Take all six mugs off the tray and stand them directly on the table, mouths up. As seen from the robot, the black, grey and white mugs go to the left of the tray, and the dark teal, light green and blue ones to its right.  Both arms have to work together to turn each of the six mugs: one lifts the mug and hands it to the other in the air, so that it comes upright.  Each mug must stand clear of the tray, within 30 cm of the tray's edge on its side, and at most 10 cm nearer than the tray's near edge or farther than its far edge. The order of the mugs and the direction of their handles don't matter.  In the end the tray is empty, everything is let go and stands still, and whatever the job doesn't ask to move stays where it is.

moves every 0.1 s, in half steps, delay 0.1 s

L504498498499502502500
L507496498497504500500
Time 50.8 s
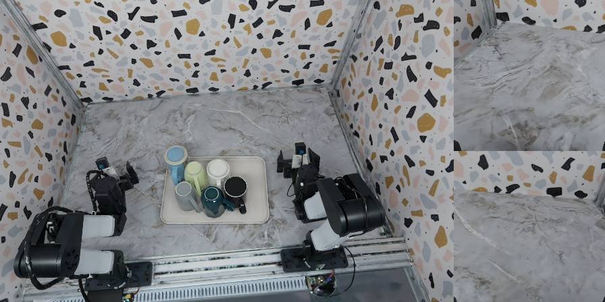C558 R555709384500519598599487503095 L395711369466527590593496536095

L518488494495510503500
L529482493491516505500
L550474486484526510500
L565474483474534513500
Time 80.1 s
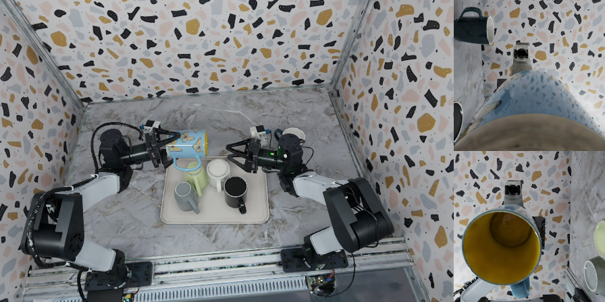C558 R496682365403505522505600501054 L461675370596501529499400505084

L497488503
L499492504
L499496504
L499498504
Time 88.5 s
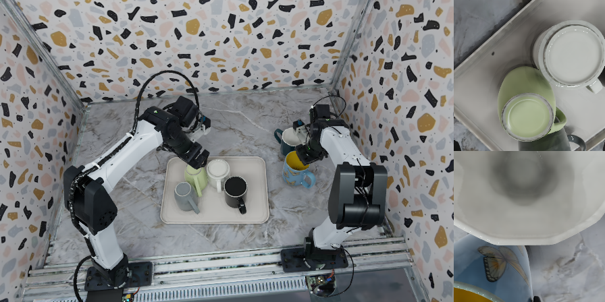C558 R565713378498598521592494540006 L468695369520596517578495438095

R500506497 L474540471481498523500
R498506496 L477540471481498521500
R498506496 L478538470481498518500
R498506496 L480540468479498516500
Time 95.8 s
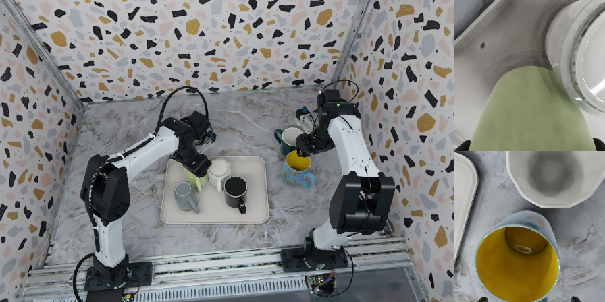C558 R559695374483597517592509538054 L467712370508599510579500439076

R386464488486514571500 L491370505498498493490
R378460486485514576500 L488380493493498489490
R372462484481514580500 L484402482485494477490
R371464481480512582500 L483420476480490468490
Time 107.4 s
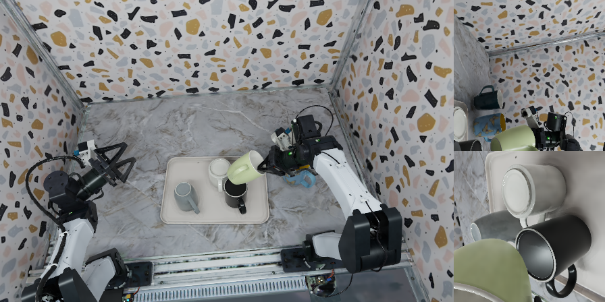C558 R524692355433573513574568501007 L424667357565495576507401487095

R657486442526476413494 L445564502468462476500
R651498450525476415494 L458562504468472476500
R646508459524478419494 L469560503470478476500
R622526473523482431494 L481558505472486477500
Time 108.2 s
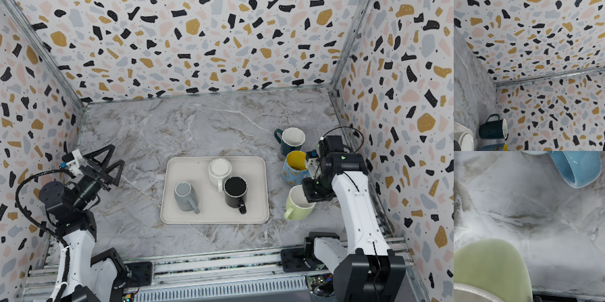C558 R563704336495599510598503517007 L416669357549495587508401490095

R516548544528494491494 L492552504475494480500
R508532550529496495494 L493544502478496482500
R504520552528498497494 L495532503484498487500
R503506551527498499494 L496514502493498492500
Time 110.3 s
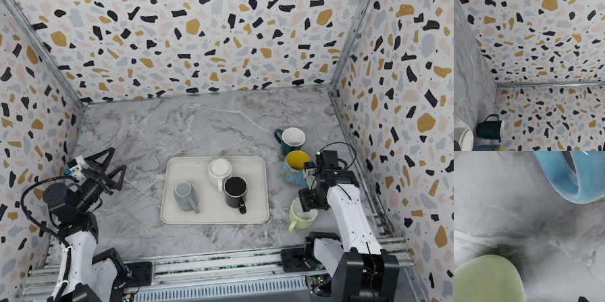C558 R566717338500599517598496520067 L415675357546499589499400500095

R495456506507498501500
R492438501507498501500
R478428495506494502500
R469430488503492503500
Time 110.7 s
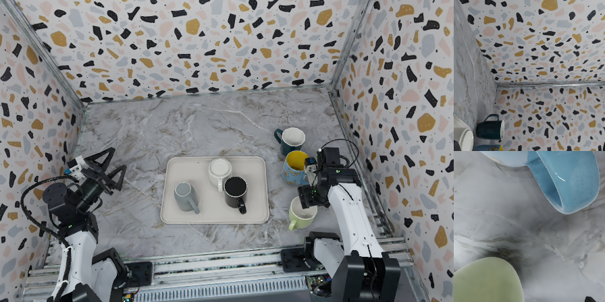C558 R565712340500598521598495521072 L415675357546499589499400500095

R451438484502488504500
R441446481499488504500
R425462481499484504500
R416476486499484504500
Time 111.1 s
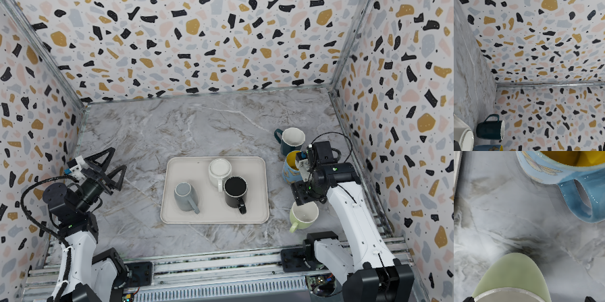C558 R558705340497597524595496530072 L415675357546499589499400500095

R405486493501482506500
R399488501503482505500
R383486511507480508500
R371484519511478509500
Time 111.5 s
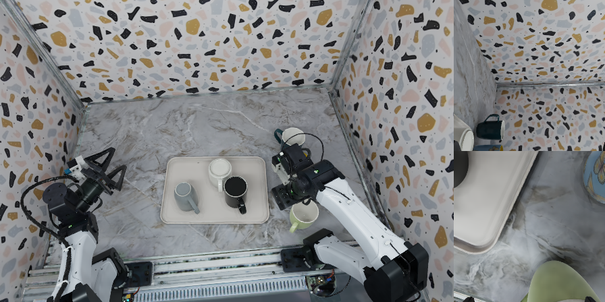C558 R540703338489597521588499548072 L415675357546499589499400500095

R357480524514474511500
R348478526516470515500
R338476528516468515500
R334478527516466515500
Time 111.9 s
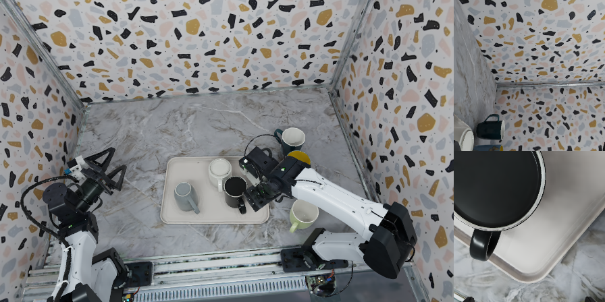C558 R518704339483596520576500565072 L415675357546499589499400500095

R329478526515462517500
R331478525515460517500
R342478521515460517500
R351478516513458516500
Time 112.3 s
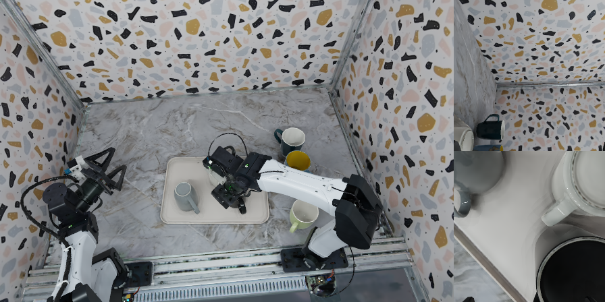C558 R492704343474594520562500578072 L415675357546499589499400500095

R376480510510464513500
R394482507510468510500
R425484501507476508500
R447486498505480507500
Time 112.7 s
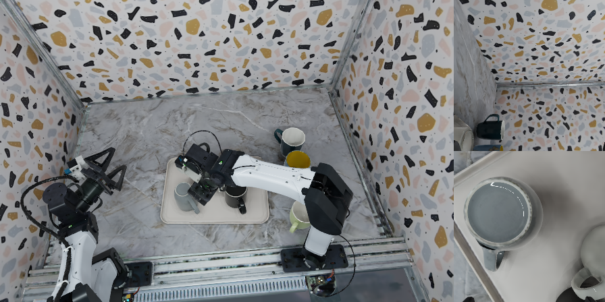C558 R475704346467592520550499587072 L415675357546499589499400500095

R468486498502486504500
R478486498502492504500
R483486496500494503500
R485490496
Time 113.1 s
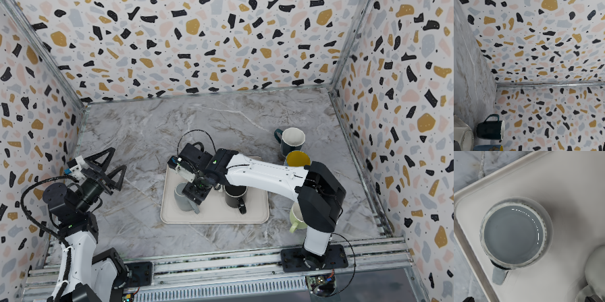C558 R470703346464591519544499590072 L415675357546499589499400500095

R488490496
R488490496
R491492495
R495496496
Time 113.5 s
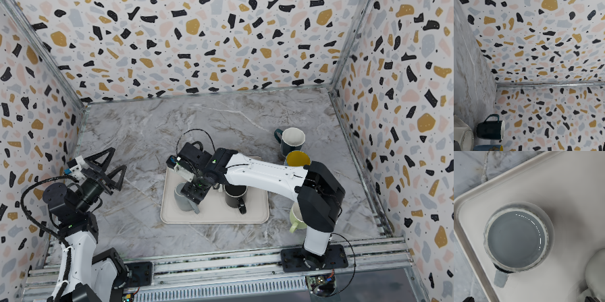C558 R468702346463591519543499590072 L415675357546499589499400500095

R501500496
R504504498
R504502498
hold
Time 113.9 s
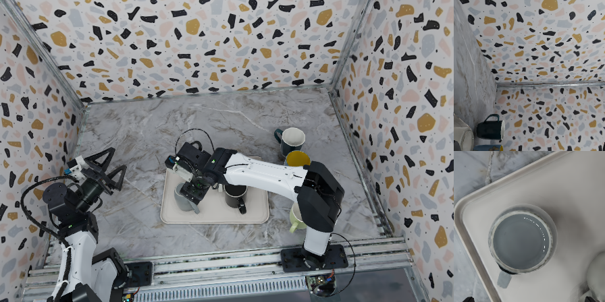C558 R468702346462591518542499591072 L415675357546500589499400500095

hold
hold
hold
R497502500500500500523
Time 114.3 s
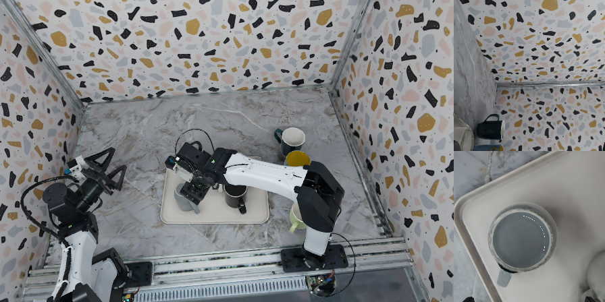C558 R468702345463591518542499591072 L415675357546500589499400500095

R494502501502500501523
R487508500502500501513
R482514501
R473528504
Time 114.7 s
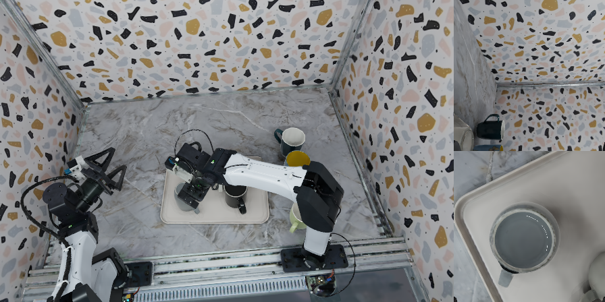C558 R468703345463591518542499591094 L415675357546500589499400500095

R468536510
R466544514
R465550518
R468554518502504504500
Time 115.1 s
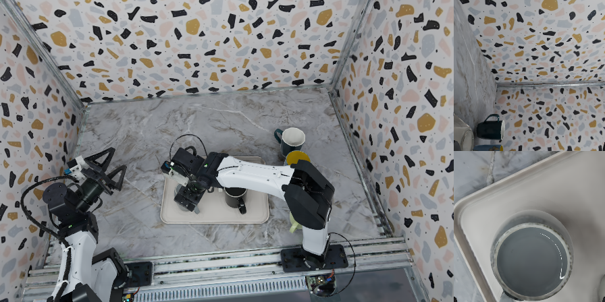C558 R464709345464592517540499591094 L415675357546500589499400500095

R471560517
R476556514
R479550514
R487540510
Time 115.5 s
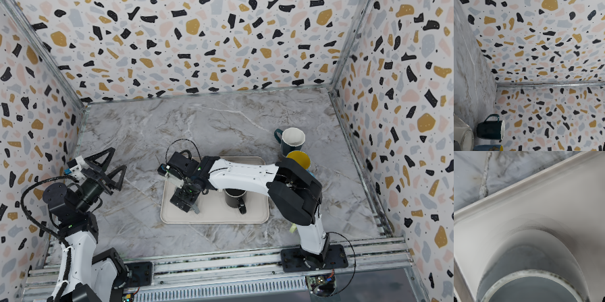C558 R459717347463591517540499591094 L415675357546500589499400500095

R492532507
R497522503
R502518501
R504518501
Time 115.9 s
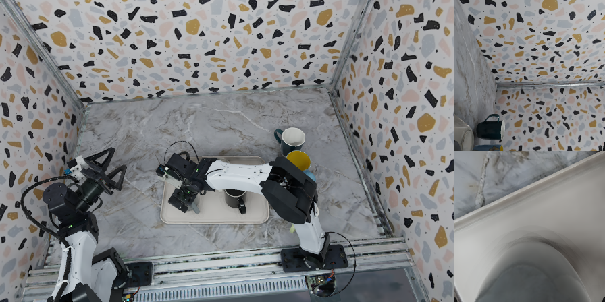C558 R457719348462591518540499591094 L415675357546500589499400500095

R507518501
R507518501
R506516499
R504510501
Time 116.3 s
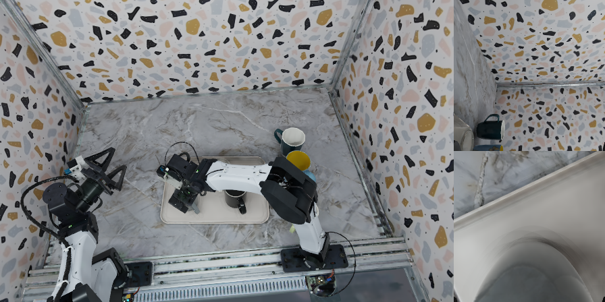C558 R457720348462591518541500591094 L415675357546500589499400500095

R502504501
hold
hold
hold
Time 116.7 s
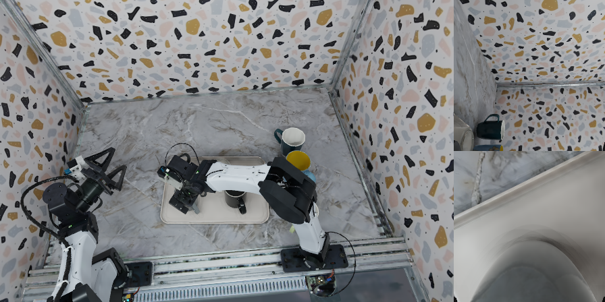C558 R458722348462591517542500591094 L415675357546500589499400500095

R502498501500500500460 L500500500500500500460
R502498501500500500460 L500500500500500500460
R503498500500500500460 L500500500500500500478
R501498498500500500460
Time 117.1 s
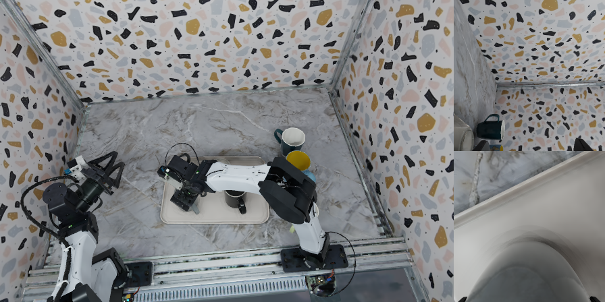C558 R458722348463591518542499591077 L415675357546500589499400500055

R501494498500500500460
R501490498
R501474498
R501456498
R507434503495502506490
R512410507490506512490
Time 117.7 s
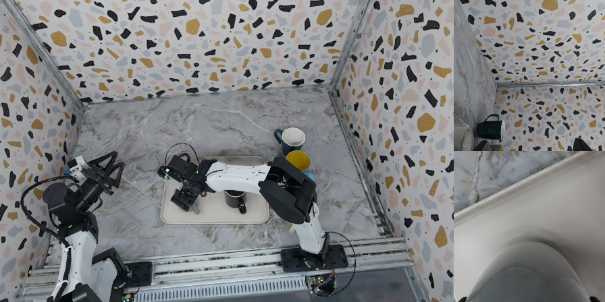C558 R458721348464592518542499591077 L415675357546500589499400500055

R516386518482512529490 L506500499500502500500
R520362526478518544490 L512500502499504502500
R524352540471526559490 L524502502499508502500
R534362538463528568490 L537502505499512502500
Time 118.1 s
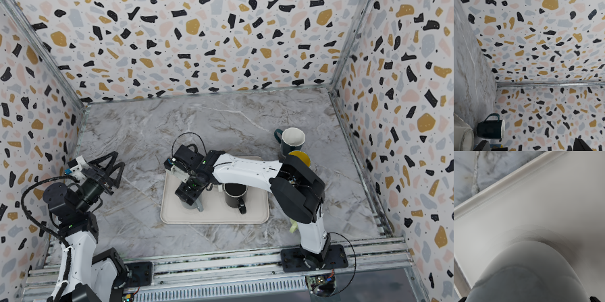C558 R462716349462592512547508588077 L415675357546500589499400500055

R540384533454530573490 L555502506500518503500
R537394530450530578490 L563502508500520503500
R530388532449528585490 L579500510502524504500
R525376533453528590490 L591496512503528505500
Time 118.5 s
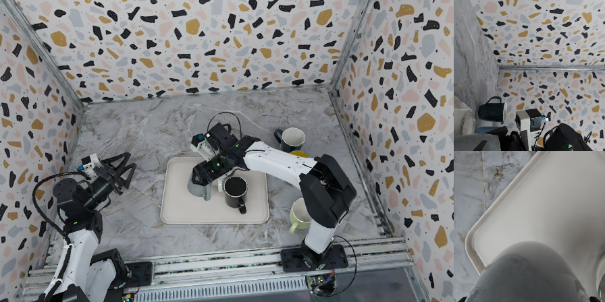C558 R475705358438579503560544567077 L425678357557503582499400504055

R524364535456528593490 L602492513506532505500
R525356536459526595490 L607484517509534505500
R527354537462524595490 L609472521515532504500
R531352538464524592490 L608466523517532504500
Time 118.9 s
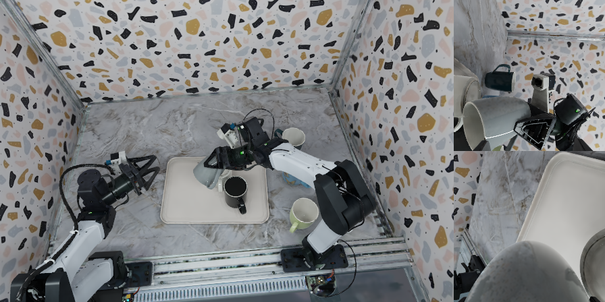C558 R483699363418557503554575538077 L441683358571508570501401511055

R531354535469520586490 L597460520520528504500
R532354531476518581490 L586460521520526501500
R527360524487512570490 L570462518518522499500
R525368517495510560490 L561464516517518498500
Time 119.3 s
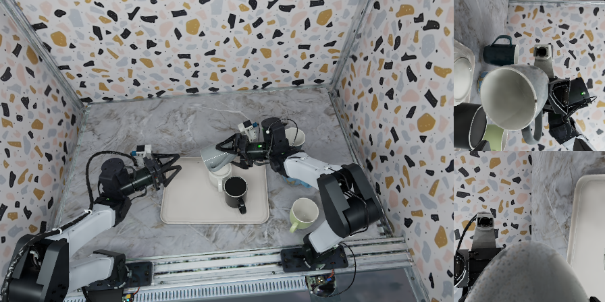C558 R490692370405528512529596505077 L458685360583510555505401511055

R515380510506504546490 L544464512517514498500
R512398504512502536490 L534464509515510497500
R506418499515498525490 L518466509515506497500
R505434497517498517490 L512468507513504497500
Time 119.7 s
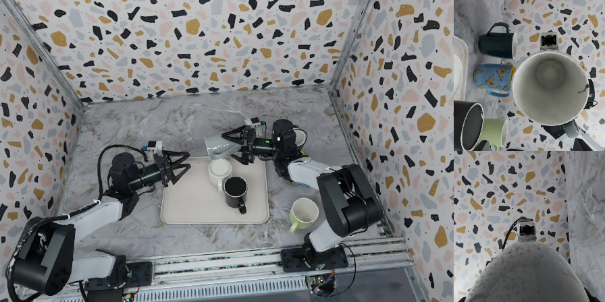C558 R493682373402508519507599492077 L466685361587510548506401510055

R505446497518498512490 L509468508513502497500
R505452497518498509490 L508468506513502497500
R505454497521498509490 L508468506513502497500
R504454498522498508490 L507468508513502497500
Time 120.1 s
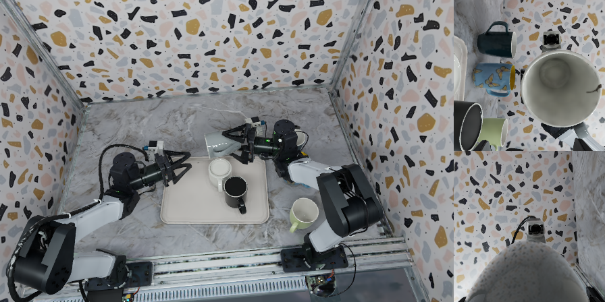C558 R493680373402505518504600491077 L467684361587510548506401509055

R504458498521498506490 L506472505510502498500
R504464498516498505490 L503484503507502498500
R501470498512500504490 L503496500
R500478500510500503490
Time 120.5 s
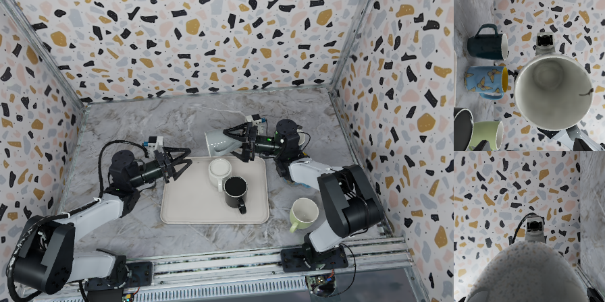C558 R493677373402503518502600496077 L467680362588506548505400504055

R499486502
R497494503
R499496504
R499496504
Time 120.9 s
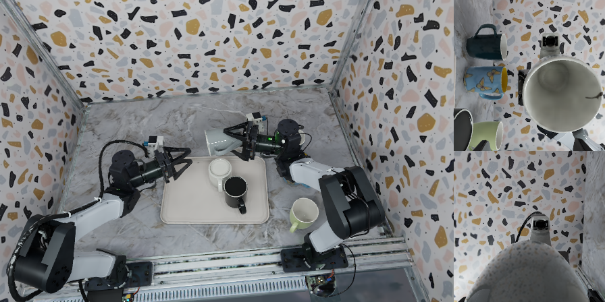C558 R494675373402500518500600500077 L467680362588506548505400503055

R499498504
hold
R499504502
R499504502
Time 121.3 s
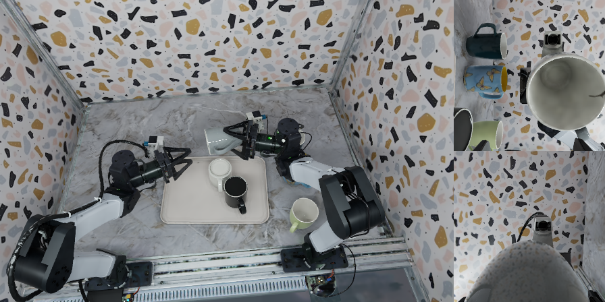C558 R493674373402500518500600501077 L467680362588506547505400503055

R499504502
R500504500
R500506500
R498506499
R500504500
R500504500
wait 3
L505502504
L512502507
L527500517
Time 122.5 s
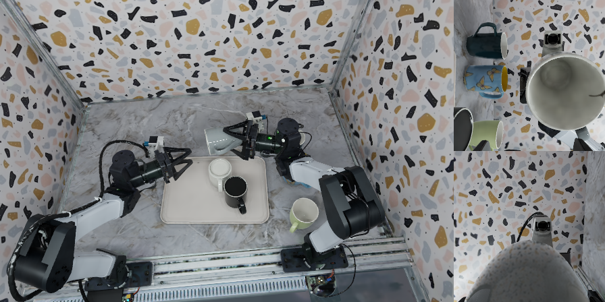C558 R493674373402500518500600500077 L468680362588506547505400503055

L539494529
L551486542506494499500
L555482550506492499500
L555486550506492499500
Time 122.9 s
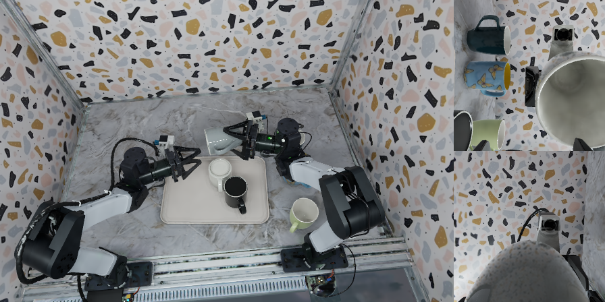C558 R493674373402500518500600500077 L476683364589508544506400505055

L549488550506490499500
L540492543504490498500
L534492538504492498500
L520490532504492498500
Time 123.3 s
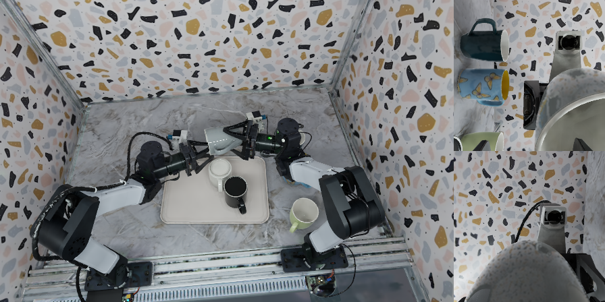C558 R493674373402500518500600500077 L485684369589508544507400505055

L513488526504492498500
L503486518503494497500
L501488514503494497500
L500488513503494497500
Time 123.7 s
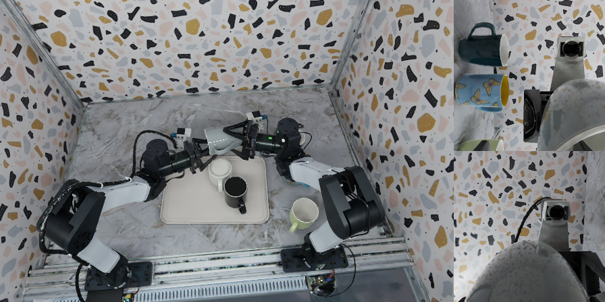C558 R493674373402500518500600500077 L487684372589508545507400504055

L500488513503496497500
L498488512
L498490512
L497490510
